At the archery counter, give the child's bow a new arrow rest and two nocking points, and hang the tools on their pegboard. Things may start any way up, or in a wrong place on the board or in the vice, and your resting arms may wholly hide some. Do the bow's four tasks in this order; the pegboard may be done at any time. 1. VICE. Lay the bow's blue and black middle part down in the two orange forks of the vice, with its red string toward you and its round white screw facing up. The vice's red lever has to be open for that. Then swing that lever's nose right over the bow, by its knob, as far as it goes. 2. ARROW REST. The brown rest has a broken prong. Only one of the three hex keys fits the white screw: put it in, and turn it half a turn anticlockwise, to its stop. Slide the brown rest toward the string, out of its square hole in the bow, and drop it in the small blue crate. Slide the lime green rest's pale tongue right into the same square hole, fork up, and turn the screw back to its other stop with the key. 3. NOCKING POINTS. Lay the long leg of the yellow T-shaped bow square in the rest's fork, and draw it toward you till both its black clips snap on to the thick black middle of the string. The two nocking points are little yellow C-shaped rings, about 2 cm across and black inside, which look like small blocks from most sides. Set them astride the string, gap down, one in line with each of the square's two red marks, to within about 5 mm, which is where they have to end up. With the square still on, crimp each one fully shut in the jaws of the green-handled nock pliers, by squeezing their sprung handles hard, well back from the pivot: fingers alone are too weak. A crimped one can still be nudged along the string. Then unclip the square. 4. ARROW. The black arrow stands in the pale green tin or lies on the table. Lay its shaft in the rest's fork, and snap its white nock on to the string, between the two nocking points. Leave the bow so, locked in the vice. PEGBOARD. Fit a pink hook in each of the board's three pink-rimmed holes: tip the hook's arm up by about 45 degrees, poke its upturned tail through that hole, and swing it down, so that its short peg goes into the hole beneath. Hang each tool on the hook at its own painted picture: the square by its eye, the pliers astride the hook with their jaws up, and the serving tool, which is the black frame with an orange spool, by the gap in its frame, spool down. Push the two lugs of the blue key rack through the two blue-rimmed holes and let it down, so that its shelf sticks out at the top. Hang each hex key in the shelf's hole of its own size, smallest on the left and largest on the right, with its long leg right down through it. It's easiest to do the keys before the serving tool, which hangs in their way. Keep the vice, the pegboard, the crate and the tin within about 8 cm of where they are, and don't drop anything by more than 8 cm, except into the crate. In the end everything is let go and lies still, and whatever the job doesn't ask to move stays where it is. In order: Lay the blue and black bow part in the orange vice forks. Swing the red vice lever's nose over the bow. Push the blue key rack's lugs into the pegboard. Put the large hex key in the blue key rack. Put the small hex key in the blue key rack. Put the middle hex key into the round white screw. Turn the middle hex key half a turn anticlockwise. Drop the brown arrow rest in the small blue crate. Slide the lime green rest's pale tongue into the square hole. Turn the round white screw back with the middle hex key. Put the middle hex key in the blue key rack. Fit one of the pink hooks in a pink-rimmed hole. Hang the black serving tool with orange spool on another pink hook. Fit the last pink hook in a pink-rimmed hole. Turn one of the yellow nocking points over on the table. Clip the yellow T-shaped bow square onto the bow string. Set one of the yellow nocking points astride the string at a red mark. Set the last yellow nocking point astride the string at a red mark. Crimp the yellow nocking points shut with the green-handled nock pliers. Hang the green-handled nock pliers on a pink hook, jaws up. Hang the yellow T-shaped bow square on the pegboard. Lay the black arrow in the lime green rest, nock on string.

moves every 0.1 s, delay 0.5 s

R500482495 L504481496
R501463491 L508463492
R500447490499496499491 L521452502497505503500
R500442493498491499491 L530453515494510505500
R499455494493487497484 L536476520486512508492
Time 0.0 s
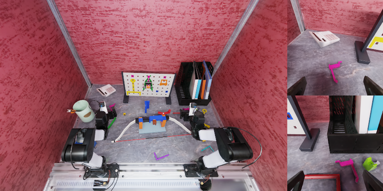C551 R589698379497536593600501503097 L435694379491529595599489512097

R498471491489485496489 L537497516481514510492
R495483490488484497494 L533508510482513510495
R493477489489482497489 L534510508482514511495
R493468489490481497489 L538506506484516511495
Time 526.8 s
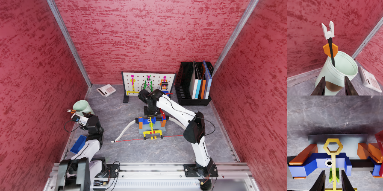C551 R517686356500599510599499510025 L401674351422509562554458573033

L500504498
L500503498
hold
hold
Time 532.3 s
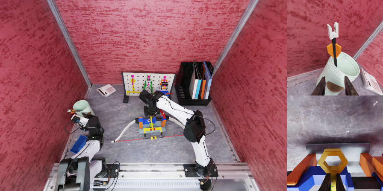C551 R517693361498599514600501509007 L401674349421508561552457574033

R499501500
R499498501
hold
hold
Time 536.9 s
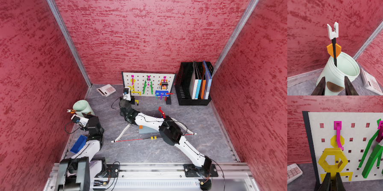C551 R479666398511497599599499489007 L401674349421508561552457574033

R504500508502501504493
R502495505503501505493
R501495502503501505493
R500497500502500505493
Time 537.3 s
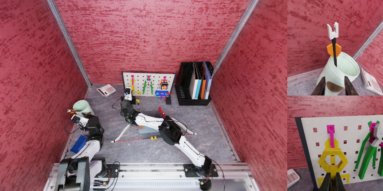C551 R481665398515494599599502485007 L401674349421508561552457574033

R500499499502500504493
R500499499502500504493
R500499499502500504493
R500499499502500504493
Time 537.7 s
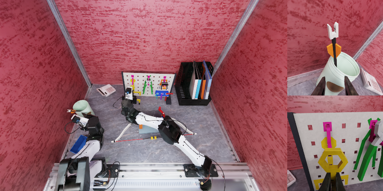C551 R483666400517494598598502483007 L401674349421508561552457574033

R500499499502500503493
R500499499501500503493
hold
hold
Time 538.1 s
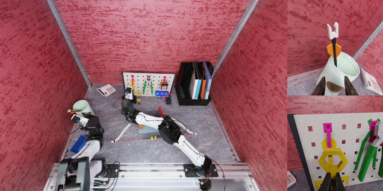C551 R483666401517494598598503483007 L401674349421508561552457574033

hold
hold
hold
R499501504500498498493
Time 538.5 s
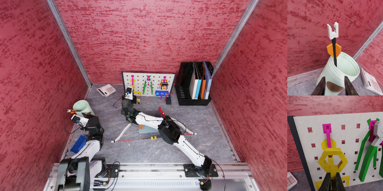C551 R483666401517493598598505483007 L401674349421508561552457574033

R497502507500496497493
R498502509499495497493
R499502512499495496493
R500504512499496496493
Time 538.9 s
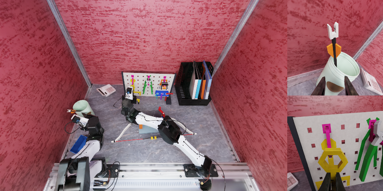C551 R483666401517493598598506483007 L401674349421508561552457574033

R500504511499496495493
R498505510498495495493
R497507509497495494493
R497508510497495493493
R498507511497495494493
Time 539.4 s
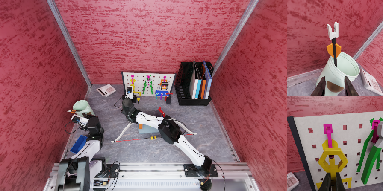C551 R483666402515493599599506486007 L401674349421508561552457574033

R498507512497494494493
R498507512498494494493
R498506509498495495493
R499505508498496496493
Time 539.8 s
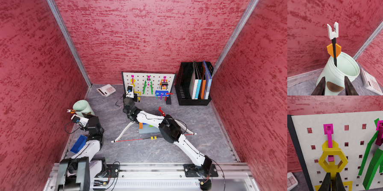C551 R483666405512493599599504488007 L401674349421508561552457574033

R500506508498497496493
R501506507498497496493
R501505506498498496493
R500505504498498497493
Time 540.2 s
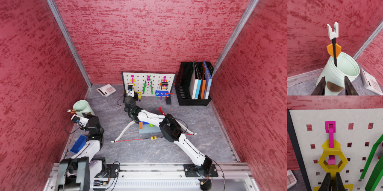C551 R483667408508494599600501492007 L401674349421508561552457574033

R500504503498499497493
R499504502499499497493
R500503502
R500503502
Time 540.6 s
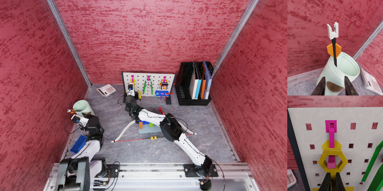C551 R483668409506494600600499494007 L401674349421508561552457574033

R500503502
R501503501
R500502500
hold
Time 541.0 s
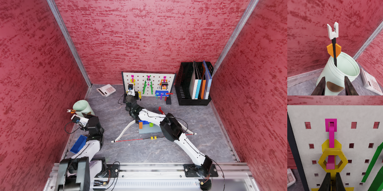C551 R483668410505495600600498495007 L401674349421508561552457574033

R500502500
hold
hold
hold
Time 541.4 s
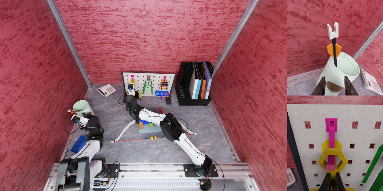C551 R483668410505495600600498495007 L401674349421508561552457574033

hold
hold
R500501500499500500514
R500501500499500500514
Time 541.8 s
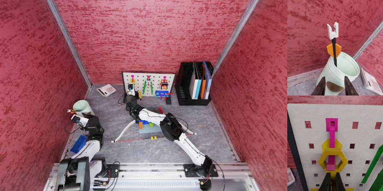C551 R483668410505495600600497495007 L401674349421508561552457574033

R500501500500500500512
hold
hold
hold
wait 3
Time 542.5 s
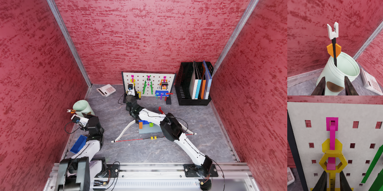C551 R483668410505495600600496495020 L401674349421508561552457574033

hold
hold
hold
hold
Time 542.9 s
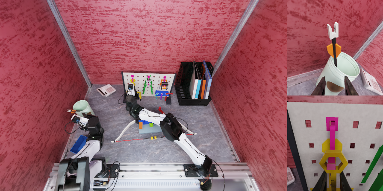C551 R483668410505495600600496495020 L401674349421508561552457574033

hold
hold
hold
hold
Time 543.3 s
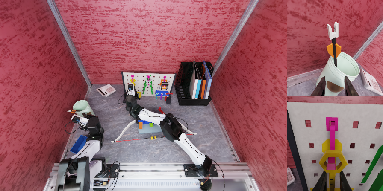C551 R483668410505495600600496495020 L401674349421508561552457574033

hold
hold
hold
hold
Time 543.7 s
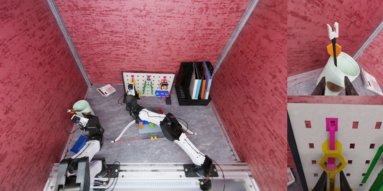C551 R483668410505495600600497495020 L401674349421508561552457574033

hold
hold
hold
hold
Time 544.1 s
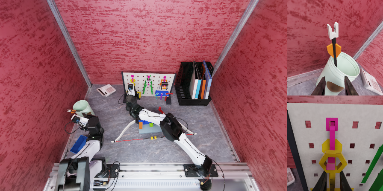C551 R483668410505495600600497495020 L401674349421508561552457574033

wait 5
R499500494 L494501506500496498500
R497499488 L489502511501491495500
R498497482 L484502517502488493500
R499487478 L481499517503485492500
R498475473502500504500 L481500511503487494500
R499461471504500506500 L482502505501489496500
R501449474505501508500 L484504501500492497500
R503448480506502509500 L488503501500494498500
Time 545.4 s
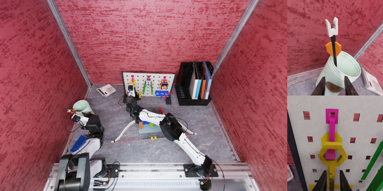C551 R484673410505497600600494495020 L400675352420511558549456575033

R504454488506502508500 L487501503500495499500
R505464492504502507500 L487501503499496500500
R505469494503502505500 L487501504499497500500
R505469494503502505500 L489499504
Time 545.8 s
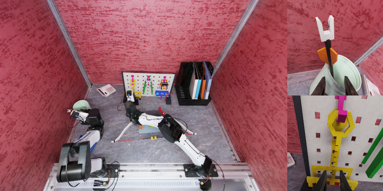C551 R482680403503500600599489497020 L396675357415514551539451578033

R504468495503502505500 L490498506
R504469495503501505500 L490497507
R503471495503501505500 L490497508
R502478496502500503500 L492496507
